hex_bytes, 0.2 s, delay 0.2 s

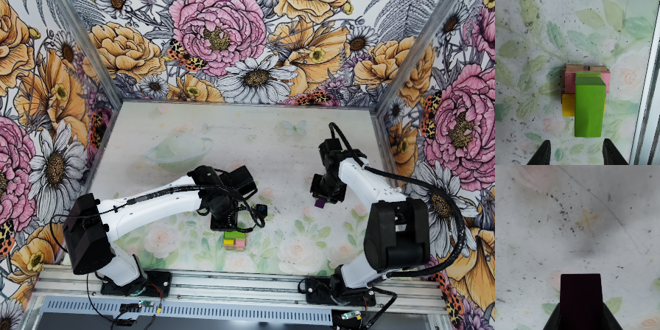R 254 822 373, 0 100 2, 94 1 -33, 29. L -43 766 271, 15 99 0, -3 0 -100, 43. Camera 897, 1 85 52, 100 -1 0

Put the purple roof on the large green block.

73D5CF74D801807473CE65FD6097F18217ED80186E
